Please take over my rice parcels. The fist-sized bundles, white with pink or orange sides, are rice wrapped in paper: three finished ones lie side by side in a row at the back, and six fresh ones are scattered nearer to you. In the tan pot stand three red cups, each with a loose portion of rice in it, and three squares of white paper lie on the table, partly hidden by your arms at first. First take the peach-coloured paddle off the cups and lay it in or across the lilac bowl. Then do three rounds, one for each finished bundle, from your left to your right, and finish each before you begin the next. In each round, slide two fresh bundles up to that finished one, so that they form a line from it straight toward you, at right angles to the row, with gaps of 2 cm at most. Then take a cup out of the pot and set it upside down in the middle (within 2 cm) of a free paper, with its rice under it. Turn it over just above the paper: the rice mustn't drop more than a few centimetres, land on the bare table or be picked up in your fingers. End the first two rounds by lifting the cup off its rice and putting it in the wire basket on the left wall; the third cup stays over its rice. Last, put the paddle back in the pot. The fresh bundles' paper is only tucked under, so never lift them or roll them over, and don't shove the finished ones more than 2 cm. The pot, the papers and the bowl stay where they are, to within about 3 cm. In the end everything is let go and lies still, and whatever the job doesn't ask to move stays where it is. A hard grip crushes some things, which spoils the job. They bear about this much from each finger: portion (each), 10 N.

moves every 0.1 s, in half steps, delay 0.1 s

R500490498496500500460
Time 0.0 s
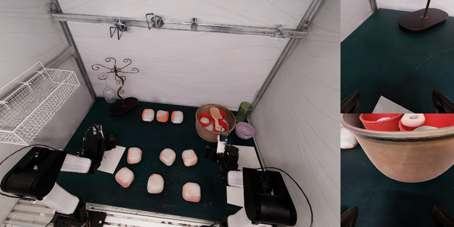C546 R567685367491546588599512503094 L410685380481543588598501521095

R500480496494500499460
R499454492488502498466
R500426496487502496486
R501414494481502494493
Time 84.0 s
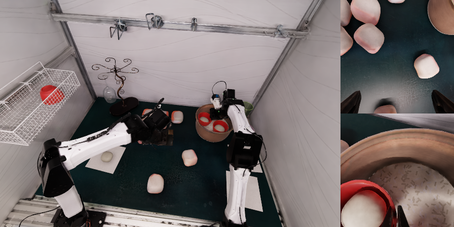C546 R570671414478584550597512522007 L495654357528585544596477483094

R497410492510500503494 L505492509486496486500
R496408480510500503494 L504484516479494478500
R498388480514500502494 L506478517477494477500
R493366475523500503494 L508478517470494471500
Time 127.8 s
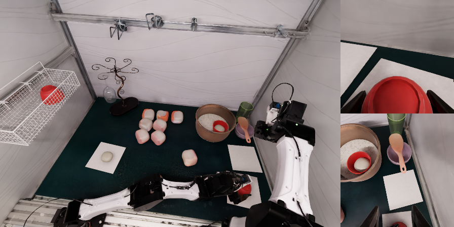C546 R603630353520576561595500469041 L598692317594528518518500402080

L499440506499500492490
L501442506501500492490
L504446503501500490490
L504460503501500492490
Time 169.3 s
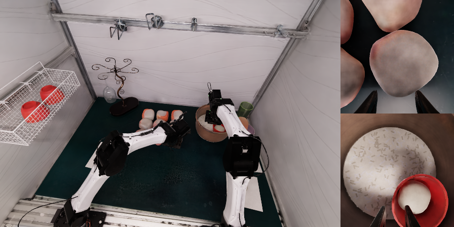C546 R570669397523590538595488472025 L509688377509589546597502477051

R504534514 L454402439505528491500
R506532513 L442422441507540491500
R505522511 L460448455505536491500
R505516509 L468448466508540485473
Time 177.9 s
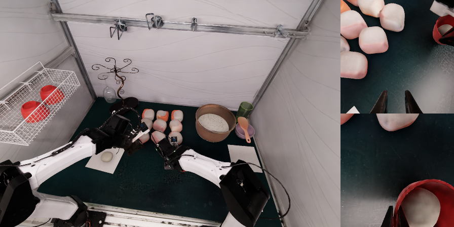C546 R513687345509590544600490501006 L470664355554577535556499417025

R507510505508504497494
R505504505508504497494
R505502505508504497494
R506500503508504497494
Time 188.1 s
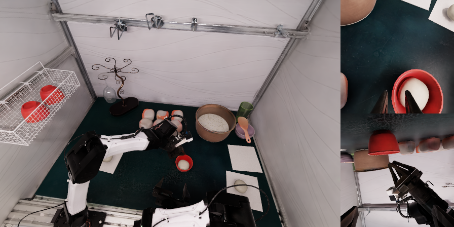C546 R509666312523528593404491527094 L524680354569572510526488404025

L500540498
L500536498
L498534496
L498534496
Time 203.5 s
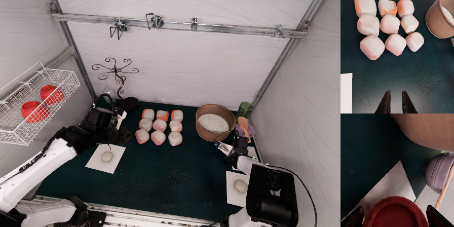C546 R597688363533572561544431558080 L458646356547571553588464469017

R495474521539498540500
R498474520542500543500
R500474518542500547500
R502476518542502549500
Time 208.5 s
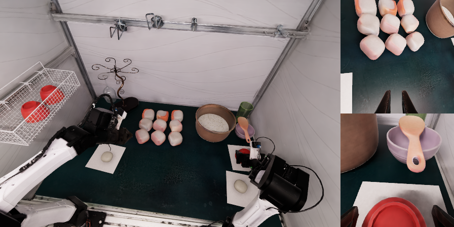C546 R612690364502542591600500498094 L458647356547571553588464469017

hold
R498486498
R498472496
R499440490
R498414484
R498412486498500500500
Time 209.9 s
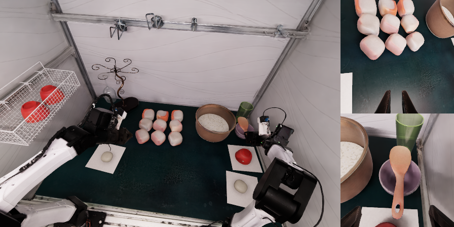C546 R619664378505563577600498495081 L458647356547571553588464469017

R500554498443512511490
R497550494447510511490
R501540506453508508490
R497534504459508507490
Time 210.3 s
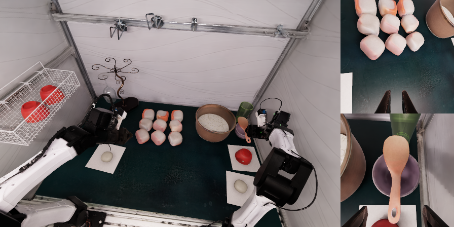C546 R621665383506577563600499492067 L458647356547571553588464469017

R492536497461506507490
R493534495465508506490
R495534495468508506490
R493534493470506506490
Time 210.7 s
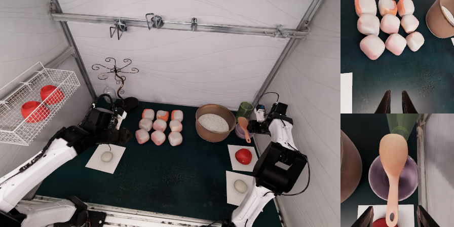C546 R622666386506584553600498491052 L458647356547571553588464469017

R493532495472506505490
R494530497474506505494
R492528497477506507500
R491530493479506507500
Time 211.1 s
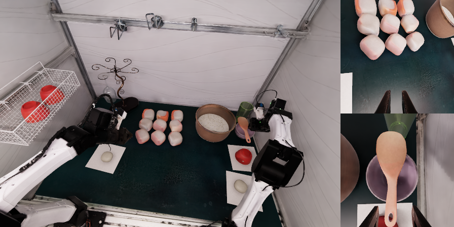C546 R623666388506588547599498490042 L458647356547571553588464469017

R488530487483504506500
R488532485484504504500
R489528489488504503500
R491526491488504503500
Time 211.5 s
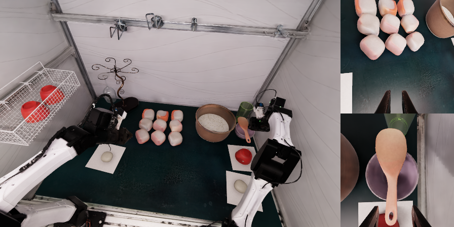C546 R622666387506589545599499489042 L458647356547571553588464469017

R491526493490504503500
R491524493490502503500
R496520497494502503500
R498514496
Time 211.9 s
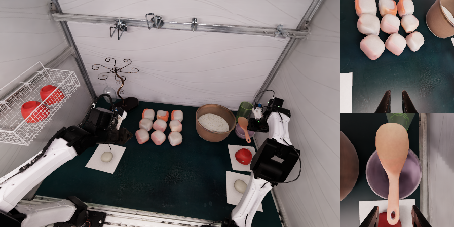C546 R621669386505591541599499489042 L458647356547571553588464469017

R502506498
hold
hold
hold
hold
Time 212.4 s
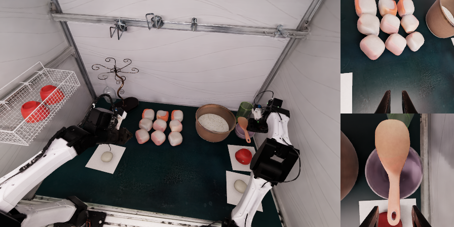C546 R621669386505591540599500488042 L458647356547571553588464469017

hold
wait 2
R499506508
R500512514500498500500
R502530530500494500500
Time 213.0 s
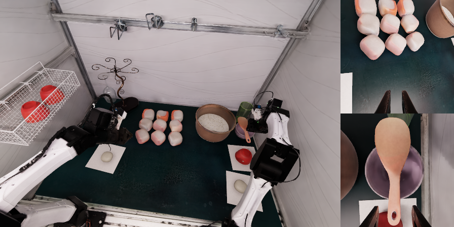C546 R621670386505592540599500488042 L458647356547571553588464469017

R503538540502494500500
R504532546504492498500
R503518540505492495500
R504504536509494495500
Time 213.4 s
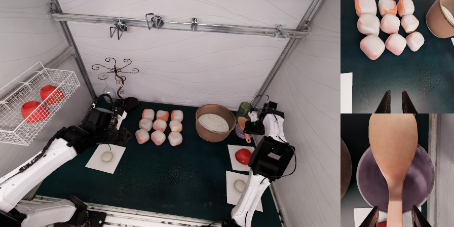C546 R621680390502593536599502489042 L458647356547571553588464469017

R506498530509494495500
R505498526509494495500
R505502522507494495500
R502506520506496497500
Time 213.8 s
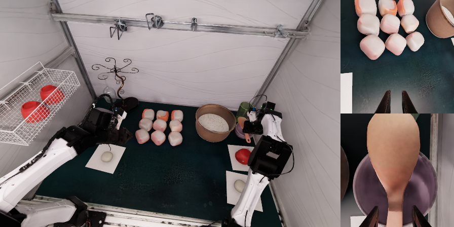C546 R622681392503592538600501490042 L458647356547571553588464469017

R500510516506496497500
R499516512504496498500
R499514510
R499506510
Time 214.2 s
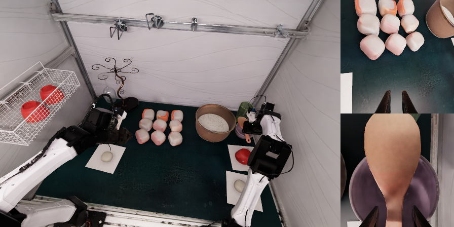C546 R622683392503592539600500490042 L458647356547571553588464469017

R499500510504496498500
R499500508
R499500508
R499500508
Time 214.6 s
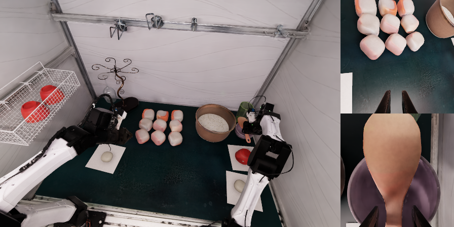C546 R622683393504592539600500491042 L458647356547571553588464469017

R499500506
R499500506502496500494
R500498504502498500494
R500498502502498500488
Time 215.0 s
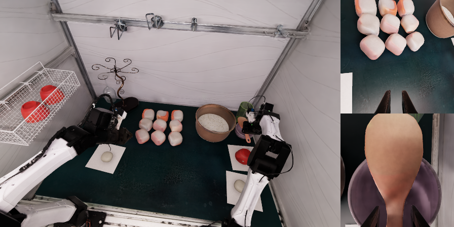C546 R622683394504592540600499492037 L458647356547571553588464469017

R500496502502500500488
R500496502502500502488
R498498500500500502488
R500498500500500502488
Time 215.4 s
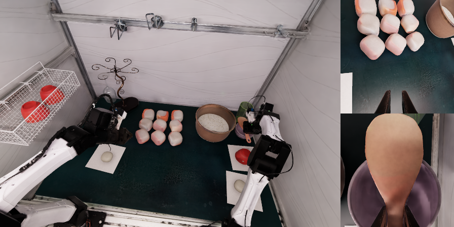C546 R622683394504591541600499493019 L458647356547571553588464469017

R500498498500500500490
R500498498500500500490
R500498500500500500494
R500498500500500500494
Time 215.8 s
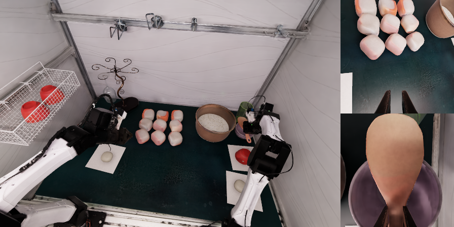C546 R622683394503591541600500493019 L458647356547571553588464469017

R500498498500500500494
R500498498500500500504
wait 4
R500488498
R498474496
R497442490
R498410486
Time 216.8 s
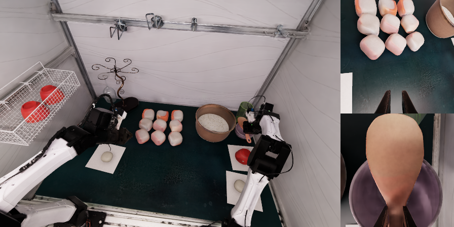C546 R621682393503592539600500493019 L458647356547571553588464469017

R498376482508500497500
R493360477510500497500
R475376475508500499500
R464380482510500497500
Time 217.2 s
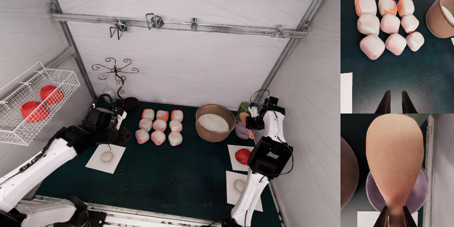C546 R620669393503591542600500493019 L458647356547571553588464470017

R439408495508502497500
R420436508506502499500
R417454516
R419468516504506498500
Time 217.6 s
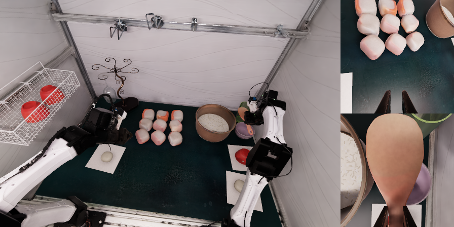C546 R609661394501590543600500497019 L458647356547571553588464470017

R429474515502510498500
R430472519503512496500
R460464515507512495500
R460466515507512495500
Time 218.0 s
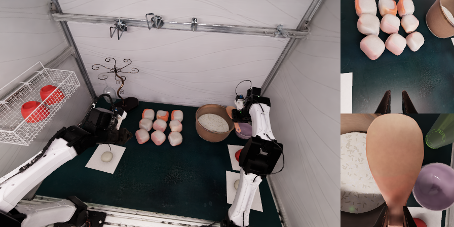C546 R596662397500591541600501497019 L458647356547571553588464470017

R450466520509510495500
R437468526509510495500
R456468522509510495500
R451470524510510497500
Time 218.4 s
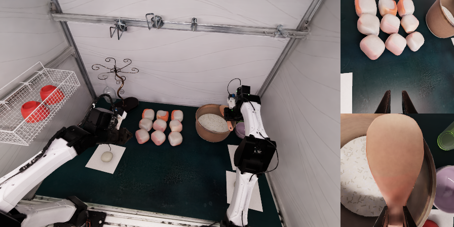C546 R585662400500592540600501498019 L458647356547571553588464470017

R451474528510510497500
R459478529508512497500
R471512524503512496500
R476550519498510496500
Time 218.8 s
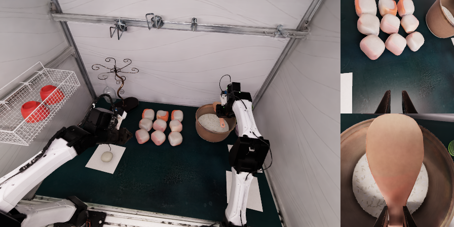C546 R576659403500590544600502497019 L458647356547571553588464470017

R493582511494510497500
R505586511498510496500
R512570517501510496500
R512550519507508495500
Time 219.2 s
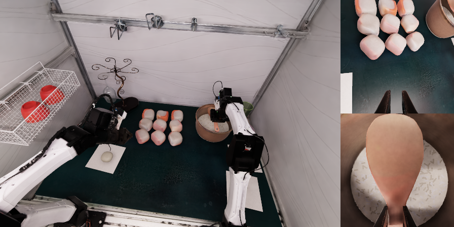C546 R573673402500593538600502496019 L458647356547571553588464470017

R512532519507508495500
R512530517507506495500
R512518517509506495500
R512518515507506495500
